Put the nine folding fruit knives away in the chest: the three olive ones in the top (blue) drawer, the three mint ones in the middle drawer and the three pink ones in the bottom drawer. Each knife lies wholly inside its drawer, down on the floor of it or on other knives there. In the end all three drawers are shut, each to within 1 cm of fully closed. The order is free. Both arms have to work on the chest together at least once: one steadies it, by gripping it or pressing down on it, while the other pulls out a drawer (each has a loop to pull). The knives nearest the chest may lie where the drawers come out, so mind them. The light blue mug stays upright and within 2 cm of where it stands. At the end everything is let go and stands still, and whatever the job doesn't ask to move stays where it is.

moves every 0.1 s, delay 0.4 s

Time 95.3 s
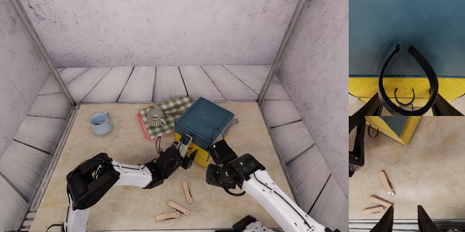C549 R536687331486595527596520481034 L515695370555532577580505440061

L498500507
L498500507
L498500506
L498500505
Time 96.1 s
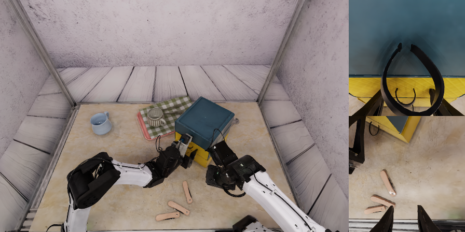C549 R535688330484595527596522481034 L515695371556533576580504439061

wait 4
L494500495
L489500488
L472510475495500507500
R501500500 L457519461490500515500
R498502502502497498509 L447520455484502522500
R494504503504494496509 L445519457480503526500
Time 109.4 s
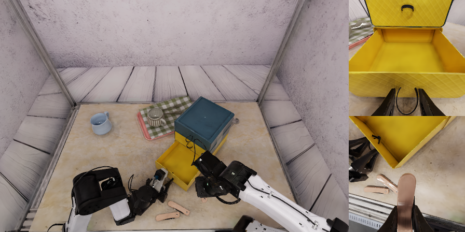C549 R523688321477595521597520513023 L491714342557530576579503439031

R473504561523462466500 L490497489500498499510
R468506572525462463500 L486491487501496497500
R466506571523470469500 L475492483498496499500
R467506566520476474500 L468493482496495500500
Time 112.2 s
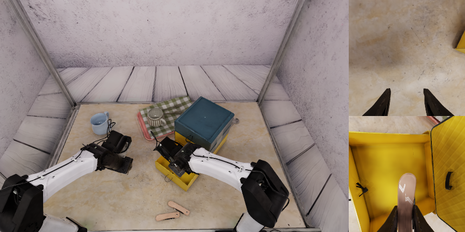C549 R506695354509587548569460560023 L443704352509595530595501468045

L502496505
L502497505
L501499502
hold
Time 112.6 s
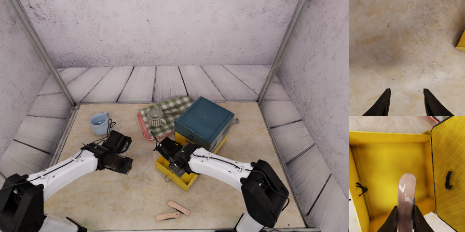C549 R506695354509587548569460560023 L443704351509595529595500468045

hold
hold
R498505508502499502500
R496511516503499503500
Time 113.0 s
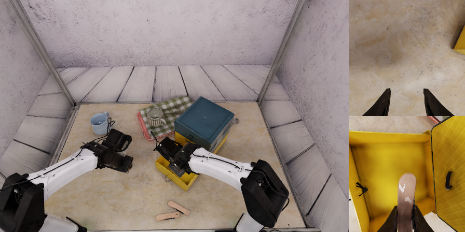C549 R506695354509587548569460560023 L444703352511595529595499467045

R497523524504499504500
R498532529504499504500
R499536526503498504500
R498535523502498504500
R498528518502498505500
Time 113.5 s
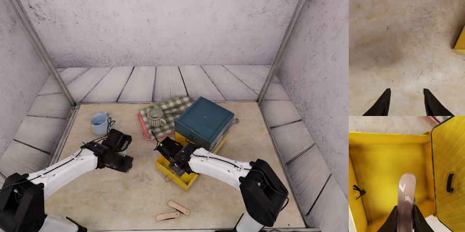C549 R506698356509587549569459560023 L444703352511595529595499467045

R498523514501498504500
R498516509501499504500
R497511506500499504500
R496506503500499503500
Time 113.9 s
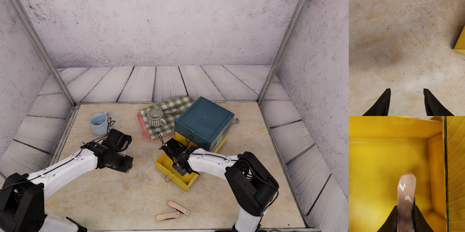C549 R510710362512587549569458559023 L444703352511595529595499467045

R496503501500499503500
R496502500499499503514
R497503499499500502513
R498495492497500501508
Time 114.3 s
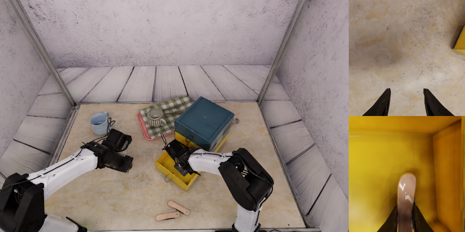C549 R512716364512587548569458559023 L444703352511595529595499467045

R499488485496501499500
R497468475495500499500
R491447469496500500500
R480434465497494505500
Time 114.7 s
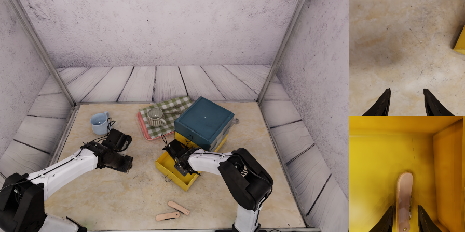C549 R512716364512587548569458559035 L444703352511595529595499467045

R476435461496488508500
R473456445490475510509
R469474432485464511509
R465492421480453512505
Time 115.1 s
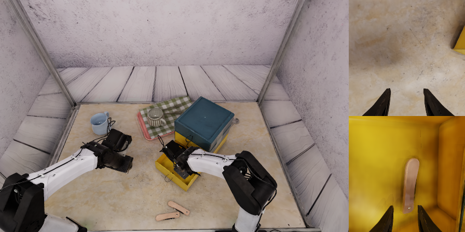C549 R510709357514589544566459563035 L444703352511595529595499467045

R465506414477447511500
R469516412476446511500
R471518412477446512500
R476516427482457512500
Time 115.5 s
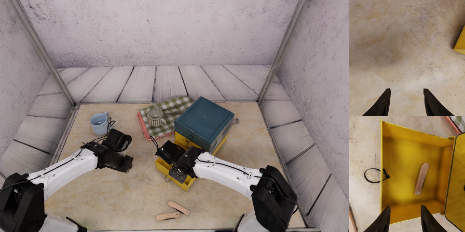C549 R501694343494591540552469579043 L444703352511595529595499467045

R478512442486466512500
R484512465491480510500
R489514480495490506500
R492509489497496505500
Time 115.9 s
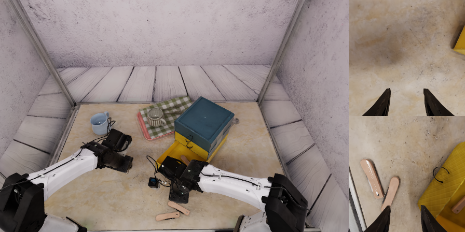C549 R495701318477597511508491599043 L444703352511595529595499467045

R492503491497497504500
R492499493497498504500
R493498493497498504500
R494498493497498504500
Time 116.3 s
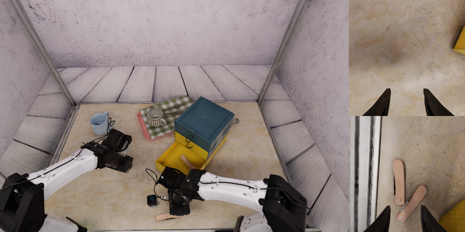C549 R494707308473596498489499599043 L444703352511595529595499467045

R494498493497498504500
R496498493497498503500
R497498495497499502500
R499499497
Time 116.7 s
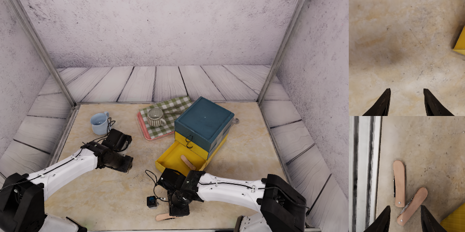C549 R493707308472596498489498599043 L444703352511595529595499467045

R499499498
hold
hold
hold
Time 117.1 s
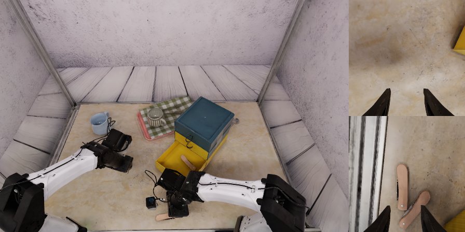C549 R492707307470595496487501599043 L444703352511595529595499467045

R493507501502500502500
R486514502503501504500
R484524501503501504500
R484531502502501502500
R489530502
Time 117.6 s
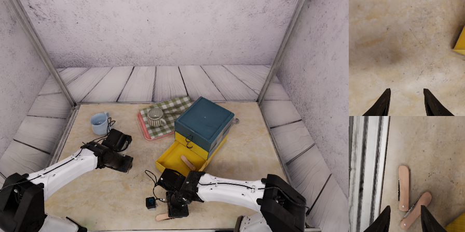C549 R491707306469595495487501599043 L444703352511595529595499467045

R493526503502502500500
R496517503502502500500
R498512504501502499500
R500507504
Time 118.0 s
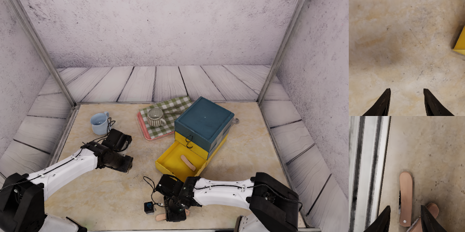C549 R489715304468594494485501599043 L444703352511595529595499467045

R502506503
R503505503501502498500
R502504503501502498500
R501504503501502498495
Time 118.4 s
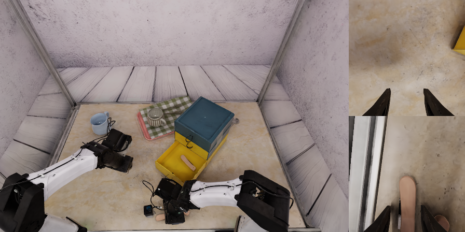C549 R488720304468594494485501599043 L444703352511595529595499467045

R501504504501502498495
R503504503501501497490
R504504502501501497490
R508494500500501496490
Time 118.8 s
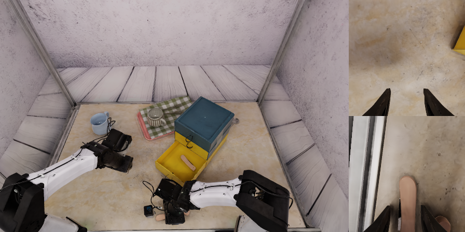C549 R488720304468594494485501599043 L444703352511595529595499467045

R514487498498501494490
R519471502499504492490
R519456509500508492490
R515448533506521493490
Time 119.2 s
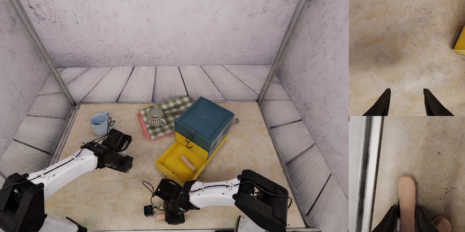C549 R488721304469595495486501599030 L444703352511595529595499467045

R515450552510534492495
R522455570513546490495
R526456579514552489495
R531459582515554489505
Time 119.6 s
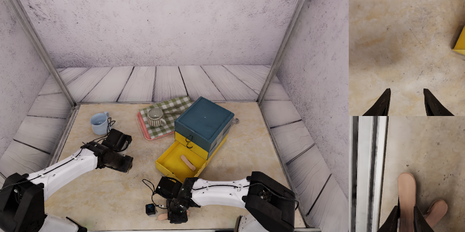C549 R492714305474596495490502599023 L444703352511595529595499467045

R535464581515553489500
R537478571513547489500
R536489564510541489500
R526500544506526491500
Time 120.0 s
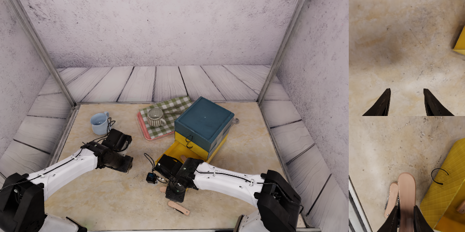C549 R494699326481597516531490594023 L444703352511595529595499467045

R516505528503514494500
R509501513503506497500
R504496509503503499500
R503494508503502499500
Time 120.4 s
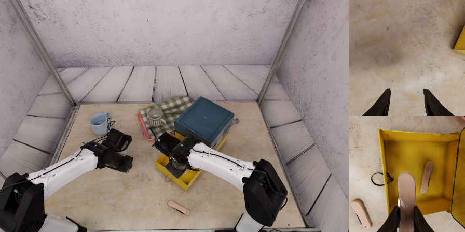C549 R501694349500595531568477570023 L444703352511595529595499467045

R503494508503502499500
R503495507503502499500
R502494507503502499500
R502495507503502499500
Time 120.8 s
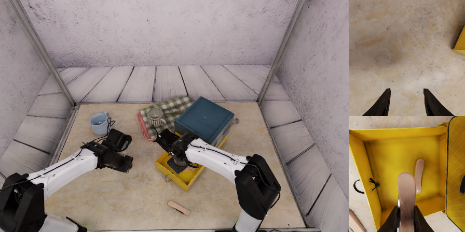C549 R504696352506595531572475565023 L444703352511595529595499467045

R501495506
R501497503
hold
hold
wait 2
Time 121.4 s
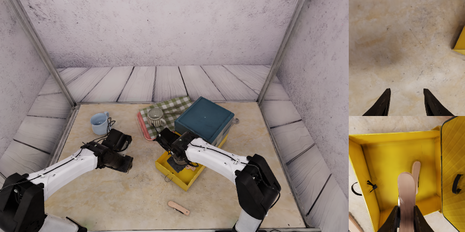C549 R504694354506594533573473563023 L444703352511595529595499467045

hold
hold
R497509507501499502500
R494518514503499504500
R495532518503499504500
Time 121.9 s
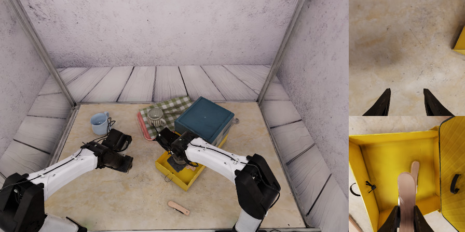C549 R504694354507594533573472563023 L444703352511595529595499467045

R498544517502498503500
R501545511500498501500
R502540508499497501500
R501527504499497501500
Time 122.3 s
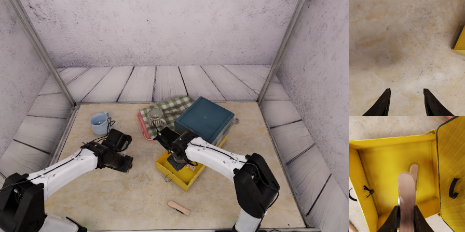C549 R504696357506593535574472561023 L444703352511595529595499467045

R501520500499497501500
R500513497499497501500
R500510495498497500500
R501509494497498500514
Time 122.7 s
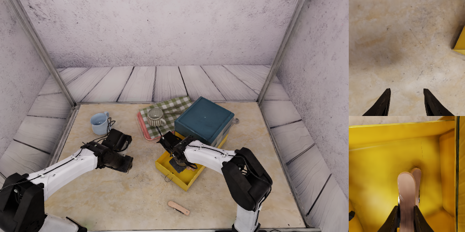C549 R506709360508594534575472560023 L444703352511595529595499467045

R502509493497498499513
R503499487496498498509
R504490482494499497500
R502471475494498497500
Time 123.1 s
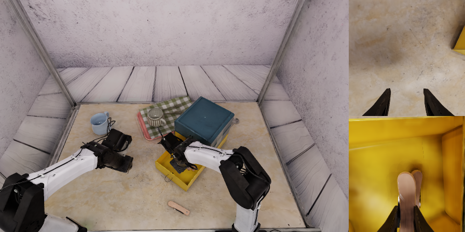C549 R507711361508593535575471560025 L444703352511595529595499467045

R496452472496498500500
R487447467498495506500
R483451462499492510500
R482472442496486516508
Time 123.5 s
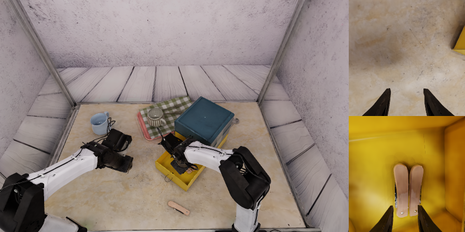C549 R508711359511594531574471561035 L444703352511595529595499467045

R479488425493480520508
R487507409490475521505
R492517405489473521500
R497524424490478517500
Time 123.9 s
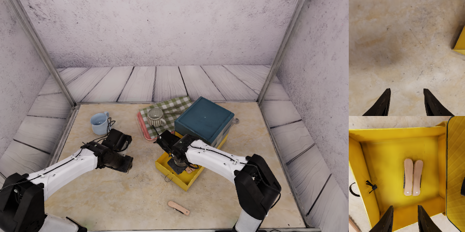C549 R503696352504594533572475565037 L444703352511595529595499467045

R499527443492482513500
R498527468495489507500
R499528482497492503500
R496517491498495503500
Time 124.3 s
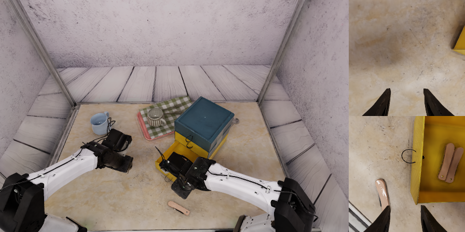C549 R503697325482595523559491581043 L444703352511595529595499467045

R494510494499496504500
R494505495499496504500
R496505494499496503500
R498505493498496502500
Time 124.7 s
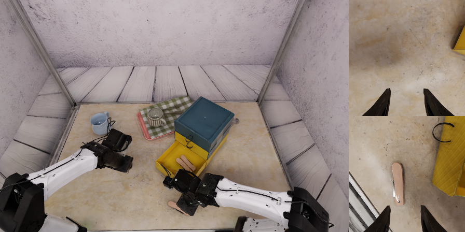C549 R506705315477596517552497585043 L444703352511595529595499467045

R498505493498496502500
R499504494498496501500
R498501496499497501500
R498499498
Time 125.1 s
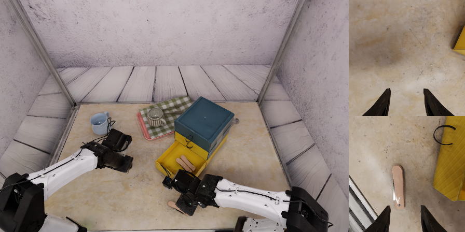C549 R504706315475595518552498586043 L444703352511595529595499467045

hold
hold
hold
hold
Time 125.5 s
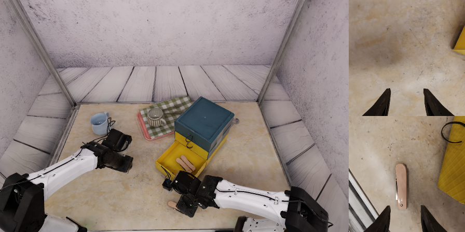C549 R504707314474595515549500587043 L444703352511595529595499467045

R494504502501500502500
R487508503502500504500
R483518504502500504500
R481525505502500503500
R486528505
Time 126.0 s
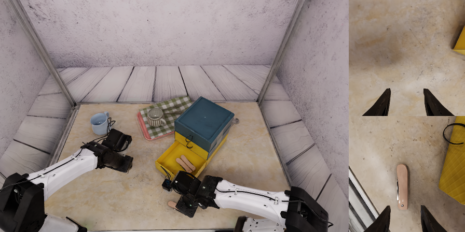C549 R504707314473595515548500587043 L444703352511595529595499467045

R490525505501501501500
R494520505
R496516505501502500500
R498512503
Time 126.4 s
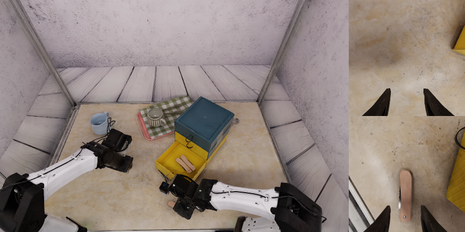C549 R501713313471595515546500589043 L444703352511595529595499467045

R500509502500502499500
R501506502
R502505501499502498500
R502505501499502498500
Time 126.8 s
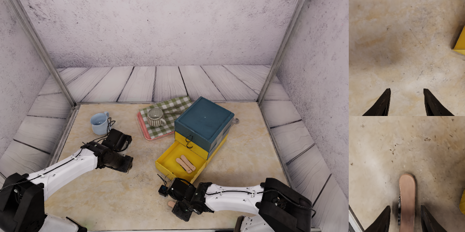C549 R500719313471595515546500589043 L444703352511595529595499467045

R502505501499502498500
R502504502499502498495 L500500502
R502504502500502498495 L501499503501500499500
R503503501499502498490 L505498507507500498517
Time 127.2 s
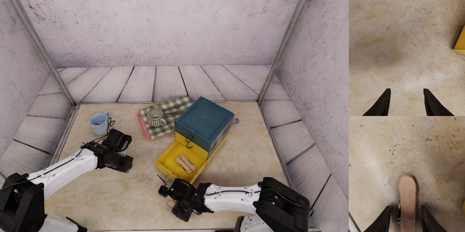C549 R499720313471595515545500589043 L444703352511595529595499467045

R503502501499502498490 L510498512513499497517
R508496498498502497490 L519498511523500494509
R513490495497502494490 L528495510532501491500
R517474496497502493490 L534491505536503488500
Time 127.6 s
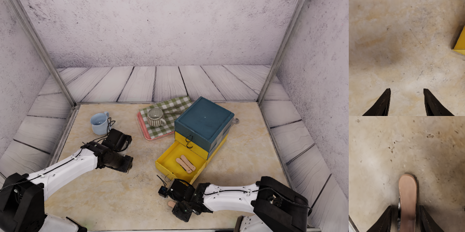C549 R500721313472595514546500589037 L444703353511595530595499467049

R517458498498503493490 L537487506537503486500
R507447515501507495490 L536485505535502484500
R501447529502510494495 L535483502533503483500
R500454543502514491495 L532481498530503481500
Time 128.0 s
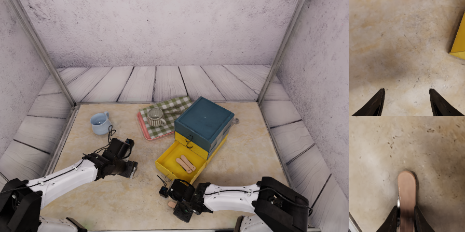C549 R501721312475596513546500589024 L448707351515588545593502464061

R500460550501515488495 L531477496529503480500
R502467551499515486505 L531473495527503480500
R503470550498515486500 L531473493525504480500
R506478551497515485500 L533472492523504481500
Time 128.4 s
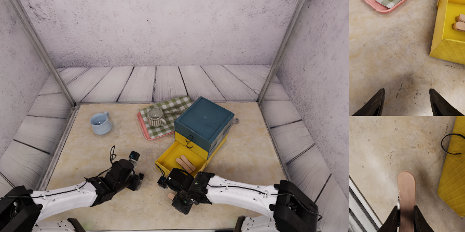C549 R500705318477596515551499586023 L457711346528572564590504457061

R508484552497515485500 L535471492522504481500
R510493552497514487500 L541473492521505483500
R511499549498513489500 L544477492520505484500
R510504534499509492500 L542486493516505487500
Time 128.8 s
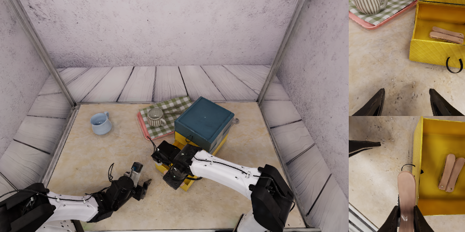C549 R495694336488598518564494577023 L465711341541553574587502450061

R507507522500505495500 L542490495513505489500
R507504509500503497500 L534490502509503491500
R505500504 L526493506506502494500
R504498503 L514492506504500496500
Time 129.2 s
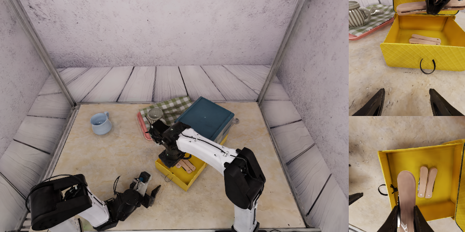C549 R495692355500599517573489567023 L476714335551540576582504443061

R503498503 L508493504503500497500
R503498502 L504494501502500498500
R503498503 L504495501
R503498502 L504495500
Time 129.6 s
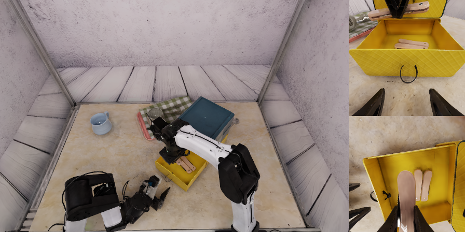C549 R496694358502599516575488565023 L485715335556534576580504440061

R503498502 L504495500
R502498502 L503495501
R502498501 L501497501
hold
hold
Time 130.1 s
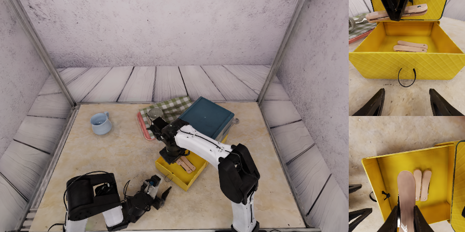C549 R496694358503599517575487565023 L486715336556533576580504440061

hold
hold
hold
hold
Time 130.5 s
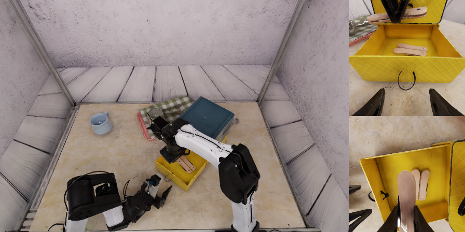C549 R496694359503598517575486564023 L487714336556531577580503440061

R495510504501500501500
R491520508503500503500
R491534510503500503500
R494546509502499502500
R498546506501499501500
R501540504500499500500
R501526502
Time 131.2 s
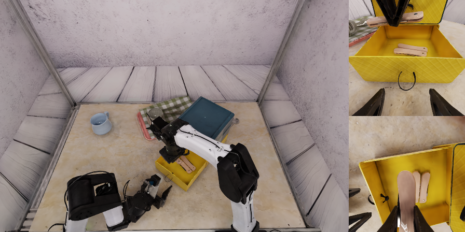C549 R495696360502598518576486564023 L487713336556531577580503440061

R501517501500499501500
R501511499
R501508498
R502508495498498499514
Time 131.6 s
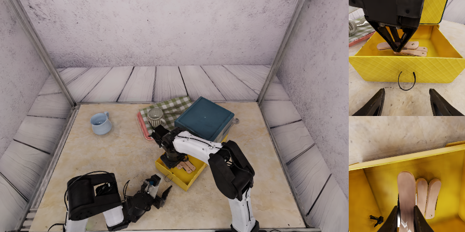C549 R496709360504599517576486563023 L487713336556531577580503440061

R503507494498498498513
R505498490496499497508
R507488486495499496500
R505468484496499497500
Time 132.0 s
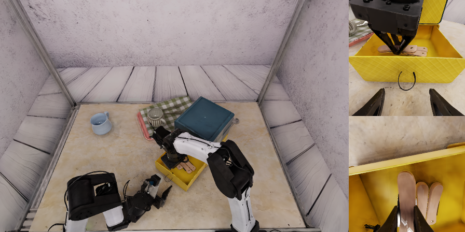C549 R496711361503598518577486563025 L487713336556531577580503440061

R502448485497499500500
R497430490502499507500 L500501499
R493417492505499513500 L500502499500501501500
R496407492509499519537 L506503505500502502500
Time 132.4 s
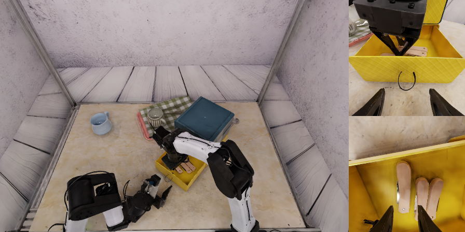C549 R498710360506599514576486563035 L487713336556531577580503440061

R498403493511500523537 L512504512499502503500
R508411493511501522519 L521504522499502502500
R514419495511502521500 L525504530
R516441496507502516500 L525506533499501502500
